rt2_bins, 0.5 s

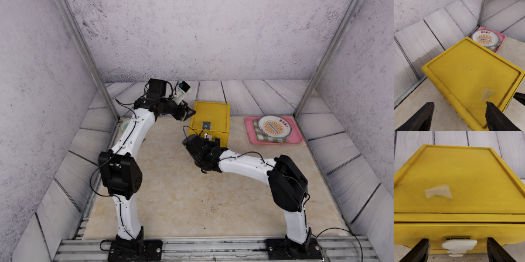R 414 10 191, 91 -17 -39, -17 -99 4, 66. L 499 94 304, 50 -70 -51, -81 -58 1, 60. Camera -143 59 872, 66 0 -75, -1 -100 -1

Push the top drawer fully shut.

0 128 128 128 128 128 128 60 128 128 128 128 128 128 77
